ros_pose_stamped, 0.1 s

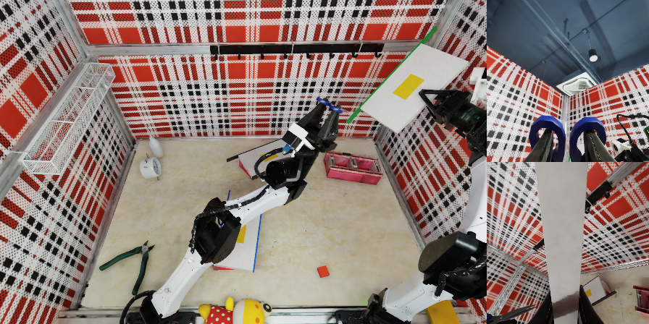R 436 -407 481, 88 47 -7, 27 -61 -74, 16. L 358 -138 511, 28 -31 91, -78 -63 2, 29. Camera -112 57 890, 63 0 -77, -1 -100 -1
right_pose: {position: {x: 0.4364, y: -0.4068, z: 0.4810}, orientation: {x: -0.720, y: 0.127, z: -0.537, w: 0.421}}
right_gripper: {position: 0.0159}
left_pose: {position: {x: 0.3584, y: -0.1382, z: 0.5106}, orientation: {x: 0.196, y: -0.082, z: 0.881, w: 0.422}}
left_gripper: {position: 0.0286}

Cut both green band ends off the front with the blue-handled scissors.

right_pose: {position: {x: 0.4039, y: -0.3913, z: 0.5163}, orientation: {x: -0.727, y: 0.066, z: -0.531, w: 0.431}}
right_gripper: {position: 0.0000}
left_pose: {position: {x: 0.3452, y: -0.1344, z: 0.5206}, orientation: {x: 0.170, y: -0.081, z: 0.884, w: 0.427}}
left_gripper: {position: 0.0417}
